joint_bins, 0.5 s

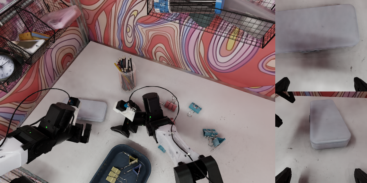R joints 41 149 108 -1 -52 -34, 372 187 30, -16 89 -42, 99 16 -3, 93. L joints -6 66 30 -24 -9 -13, 265 303 68, 50 10 -86, 19 -98 -1, 93. Camera 135 -10 722, 48 21 -85, 40 -92 0

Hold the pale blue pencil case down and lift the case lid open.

132 191 247 61 112 111 255 136 198 170 112 140 119 0
